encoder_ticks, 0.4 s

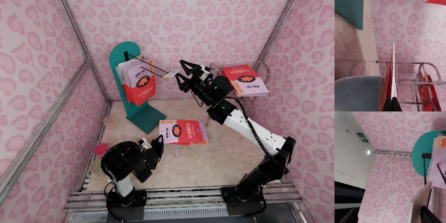R joints 41 92 95 18 -3 91, 379 24 544, 68 64 35, 25 24 -94, 69. L joints -44 98 9 86 -26 -91, 301 119 127, 95 -30 -6, 6 -1 100, 3. Camera -145 95 870, 66 -2 -75, -3 -100 0
2511,3099,3132,2251,2013,3082,69,1547,3160,2145,3032,1752,1009,3

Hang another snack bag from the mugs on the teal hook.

2511,3099,3132,2251,2013,3082,68,1548,2956,2173,2792,1751,1021,0
